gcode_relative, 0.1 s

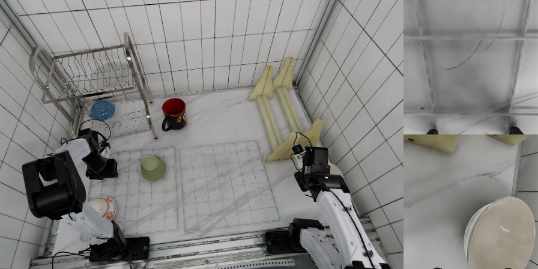R 206 -392 100, 42 -41 -81, 16 -84 52, 48. L 272 396 16, -2 2 -100, 6 -100 -2, 53. Camera -100 0 864, 55 0 -83, -4 -100 -3

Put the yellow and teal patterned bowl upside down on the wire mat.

T1 G91 G1 X2.4 Y-4.1 Z-5.2 A-0.1 B-0.5 C0.3 S46.3
T2 G91 G1 X0.0 Y0.0 Z0.0 A0.0 B0.0 C0.0 S11.9
